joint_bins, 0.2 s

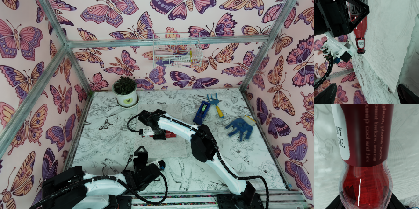R joints 51 147 132 -73 18 -39, 358 50 27, 25 -16 -96, 97 1 25, 49. L joints -66 70 14 5 -57 46, 216 156 70, 90 2 -43, -43 2 -90, 91. Camera -121 65 889, 64 0 -77, -2 -100 -2

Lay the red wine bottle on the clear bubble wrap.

128 129 130 127 128 127 210 128 132 128 136 128 129 255
